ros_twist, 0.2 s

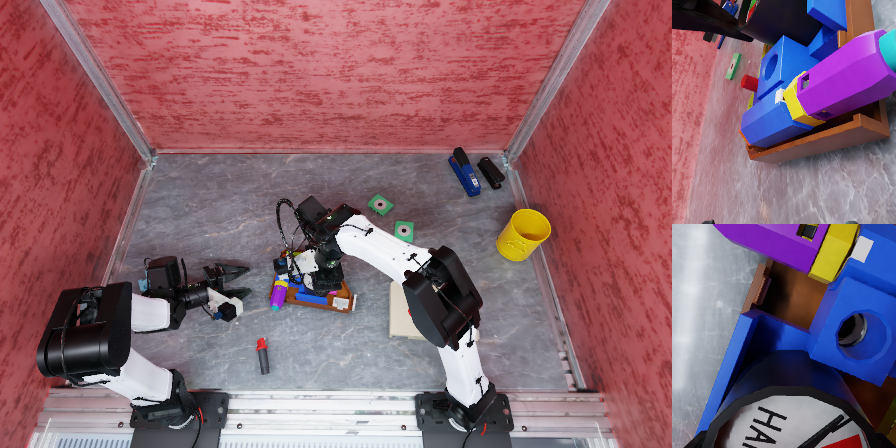R 282 14 77, -8 26 -96, 97 22 -2, 68. L 281 192 61, 43 -84 -32, -56 3 -83, 58. Camera -83 -38 924, 52 1 -85, 1 -100 -1

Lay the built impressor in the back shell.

right_twist: {linear: {x: -0.001, y: 0.000, z: -0.018}, angular: {x: 0.00, y: 0.00, z: 0.00}}
right_gripper: {position: 0.026}
left_twist: {linear: {x: 0.000, y: 0.000, z: 0.000}, angular: {x: 0.00, y: 0.00, z: 0.00}}
left_gripper: {position: 0.058}
